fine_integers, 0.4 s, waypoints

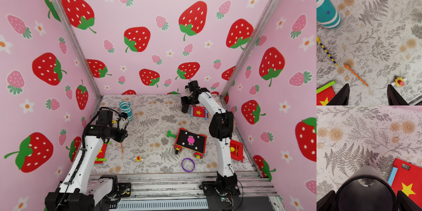R 563 -191 118, 48 8 -87, 17 -98 1, 87. L 253 256 190, 45 -26 -86, -49 -87 0, 53. Camera -132 66 863, 67 -2 -74, -2 -100 1
56293,-19052,11832,-29946,-2658,-7760,8687,25318,25619,19034,28024,-7339,7813,5263

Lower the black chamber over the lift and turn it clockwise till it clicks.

56979,-18944,11190,-29912,-2669,-7898,8742,25307,25636,19052,28038,-7345,7803,5280
